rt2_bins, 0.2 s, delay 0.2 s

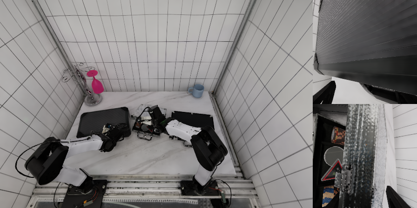R 373 -37 131, 66 32 -68, 74 -10 66, 60. L 252 297 65, 48 61 -63, 10 -75 -65, 91. Camera -149 -82 881, 66 2 -76, 1 -100 -1

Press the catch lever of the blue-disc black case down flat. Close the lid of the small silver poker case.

0 119 130 114 126 116 130 88 116 123 135 126 126 131 1
